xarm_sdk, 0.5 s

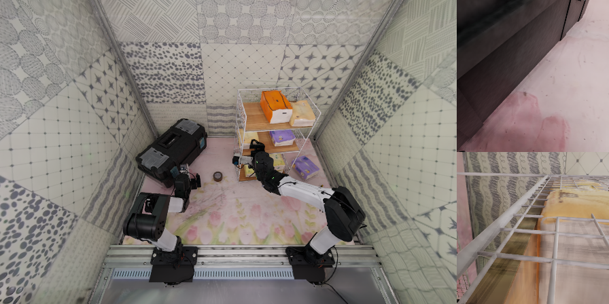R 431 -58 247, 98 11 -19, 19 2 98, 93. L 378 289 62, 88 6 -47, 9 -100 3, 93. Camera -119 76 892, 63 -1 -77, 0 -100 1
right.set_servo_cartesian([430.6, -57.5, 246.9, 101.0, 0.1, 96.5])
right.set_gripper_position(850)
left.set_servo_cartesian([377.8, 289.4, 61.9, 176.1, -61.7, 8.6])
left.set_gripper_position(850)

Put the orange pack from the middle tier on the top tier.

right.set_servo_cartesian([401.9, -80.4, 240.9, 105.2, 0.6, 96.4])
left.set_servo_cartesian([377.8, 289.4, 61.9, 176.1, -61.8, 8.6])
